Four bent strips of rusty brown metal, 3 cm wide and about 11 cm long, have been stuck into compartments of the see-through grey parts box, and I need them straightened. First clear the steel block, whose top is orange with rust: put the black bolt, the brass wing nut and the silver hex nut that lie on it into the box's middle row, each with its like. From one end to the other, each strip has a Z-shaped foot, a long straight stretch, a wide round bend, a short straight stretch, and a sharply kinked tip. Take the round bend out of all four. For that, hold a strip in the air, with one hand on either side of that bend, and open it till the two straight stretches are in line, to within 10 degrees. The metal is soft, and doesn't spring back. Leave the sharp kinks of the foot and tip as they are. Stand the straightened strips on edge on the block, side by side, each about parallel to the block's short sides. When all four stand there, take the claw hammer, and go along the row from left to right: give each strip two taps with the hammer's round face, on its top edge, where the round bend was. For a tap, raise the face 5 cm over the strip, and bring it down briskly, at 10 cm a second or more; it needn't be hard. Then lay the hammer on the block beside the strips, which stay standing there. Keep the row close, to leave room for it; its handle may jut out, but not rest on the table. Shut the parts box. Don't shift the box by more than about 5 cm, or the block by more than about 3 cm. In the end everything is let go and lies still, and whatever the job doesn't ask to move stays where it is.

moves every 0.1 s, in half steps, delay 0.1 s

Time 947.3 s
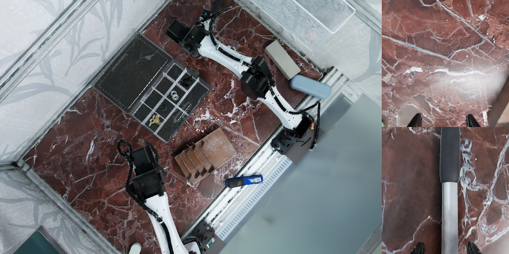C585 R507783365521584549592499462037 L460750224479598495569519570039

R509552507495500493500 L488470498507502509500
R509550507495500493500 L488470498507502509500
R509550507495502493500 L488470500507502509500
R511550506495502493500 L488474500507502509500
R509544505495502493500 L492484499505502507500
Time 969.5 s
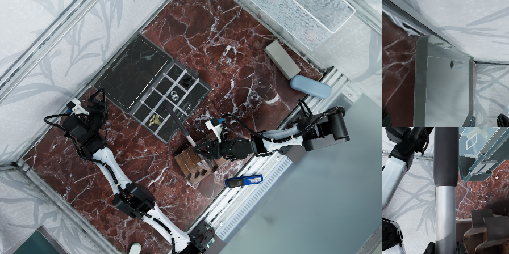C585 R500762249404528496527595515017 L409775301515538591518408535094

R506402497
R511464495504496488490
R515556496505496478490
R515606496505496478490
R513620496504496484490
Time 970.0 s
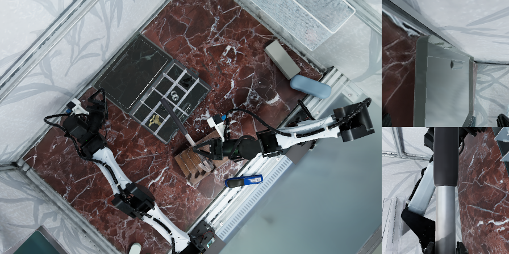C585 R499739249402521496520597513017 L409775301515538591518408535094

R515604496501496490490
R513584496
R507560495497496510490
R503562494494496515490
R509552495496496512490
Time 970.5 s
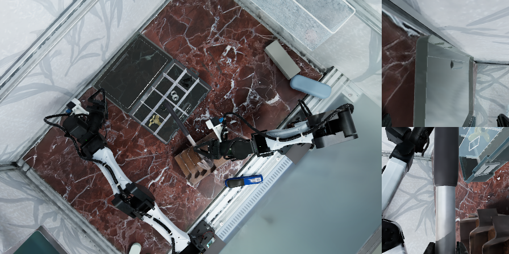C585 R499759249404529497528595515017 L409775301515538591518408535094

R520500501
R522424501
R514360498497496506490
R509338495497496506490
R512414500503500490490
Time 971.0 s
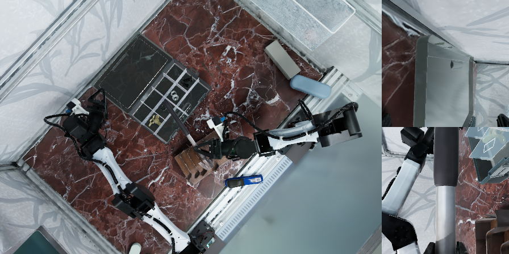C585 R500748249403522496521597514017 L409775301515538591518408535094

R524508503510502471490
R539590513517510450490
R550618519522514438490
R556596520524518443490
R556568522523520449490
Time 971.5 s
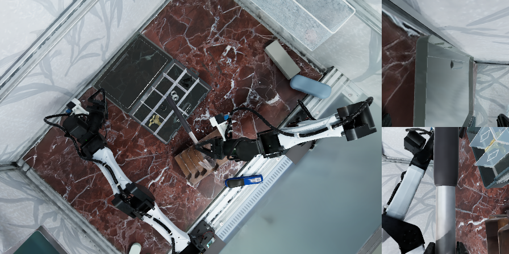C585 R503746251407536503536591519017 L409775301515538591518408535094

R553546525520524452490
R554540531520526452490
R558546534521526450490
R564560535522528444490
R570570536524528439490
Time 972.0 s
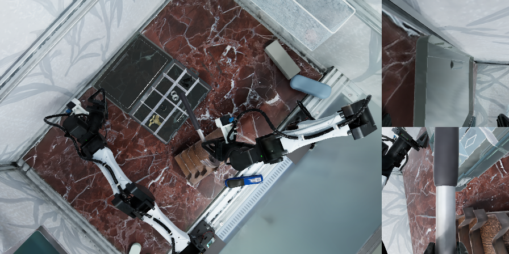C585 R509751254420557517559577523017 L409775301515538591518408535094

R578572537525528435490
R585566540525528435490
R589556542527528437490
R582548539525522449490
R582542539525520451490
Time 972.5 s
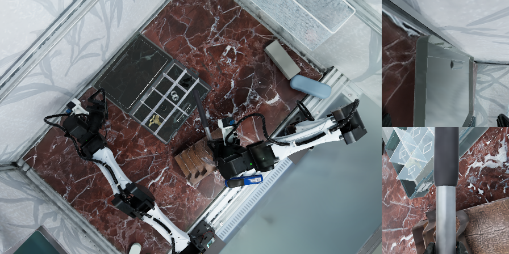C585 R515757256442575530581555519017 L409775301515538591518408535094

R582536539525518451490
R578532539526518453490
R574528536526516457490
R578528537527516451490
R580524539528518443490
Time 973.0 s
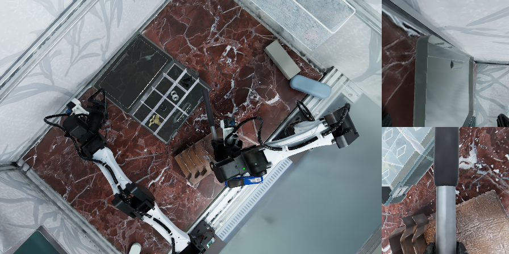C585 R519760257455582536589542514017 L409775301515538591518408535094

R578522539528516443490
R580520539529518437490
R584518539530520429490
R582518537528520429490
R584516537525518431490
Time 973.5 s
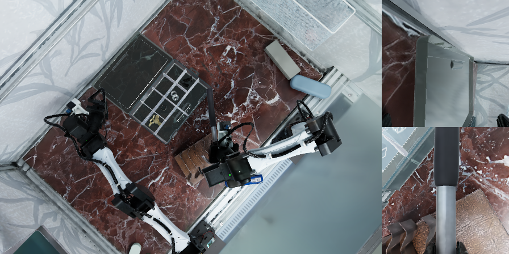C585 R518761256475586544597524508017 L409775301515538591518408535094

R591510542524514441490
R593504545523510449490
R593502545522506455490
R587502542522504457490
R583502541522504459490
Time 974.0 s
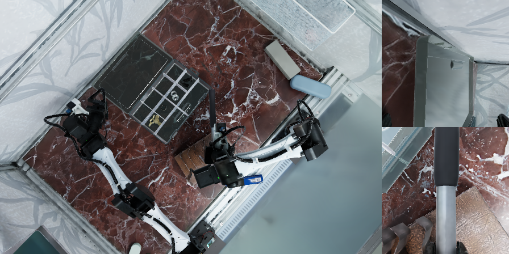C585 R518763256486588546599514503017 L409775301515538591518408535094

R583500541521504460490
R580500539521504462490
R574500536519502464490
R566500533519500466490
R559498530516500470490
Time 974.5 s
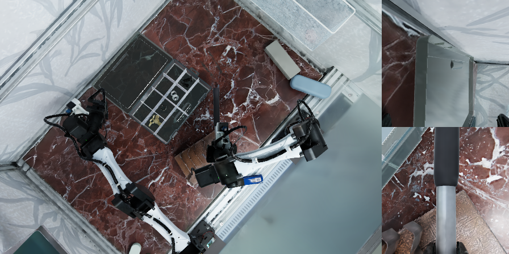C585 R522763257492587549600508502017 L409775301515538591518408535094

R549496527513498476490
R540492521511498481490
R530490518510498485490
R522488513508498489490
R515490508505498493490
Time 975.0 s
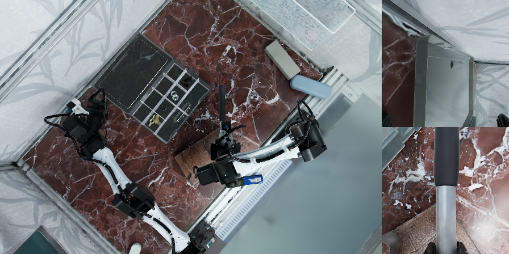C585 R527764260500585553600499502017 L409775301515538591518408535094

R509492505
R504494501
hold
hold
R498498498
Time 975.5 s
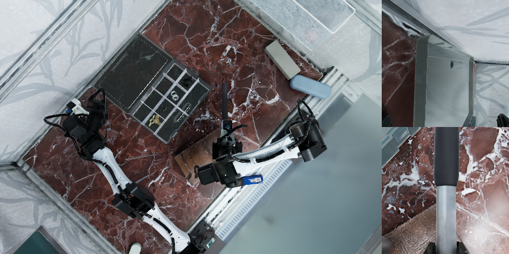C585 R529763261503584555600496502017 L409775301515538591518408535094

R498498498
R496498497
R498498498
R498498498
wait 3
R496512499
R496526499
R494542499
R496552501
R492552501
R490550501
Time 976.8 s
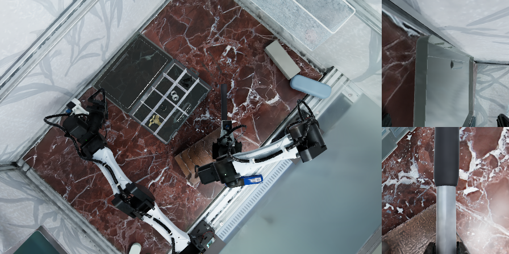C585 R529766261502584554600496503017 L409775301515538591518408535094

R490546501
R494544501
R498544502
R499542504
R501542504
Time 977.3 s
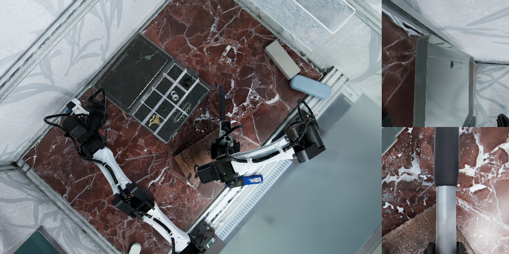C585 R528771261500585553600499503017 L409775301515538591518408535094

R501542504503502494490
R501538504503502494490
R501532504
R501526504
R503524504
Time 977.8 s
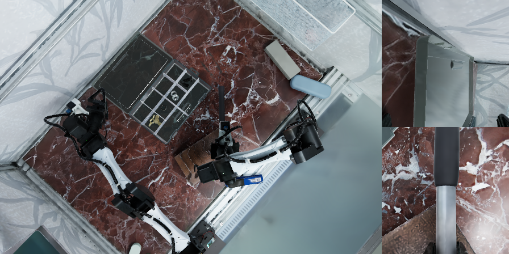C585 R528774261500585553600498503017 L409775301515538591518408535094

R503524504503502494490
R503524504503502494490
R503522504
R503514504
R502504502
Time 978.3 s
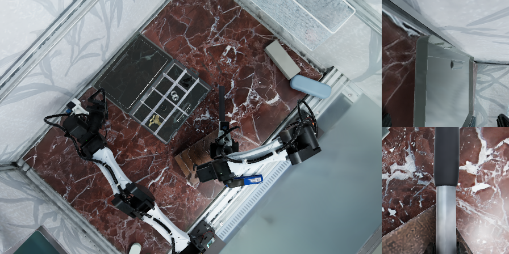C585 R528777261502584554600496502017 L409775301515538591518408535094

hold
hold
R500500500500500500519
R500500500500500500519
R500500500500500500516
R503502496
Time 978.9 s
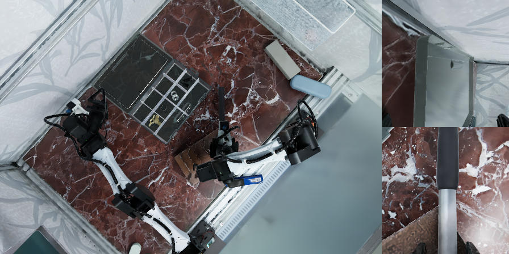C585 R528777262501583556600496503034 L409775301515538591518408535094

R503502494
R503502494
R504492488
R503482480
R500458468
R496438455
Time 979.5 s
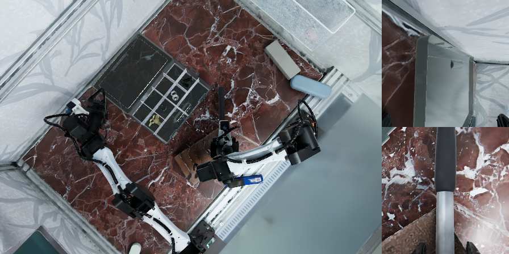C585 R528775262502583556600496502034 L409775301515538591518408535094

R479442475496486501500
R469454506498474500500
R455474538500466498500
R436478554502460502500
R422482556501458506500
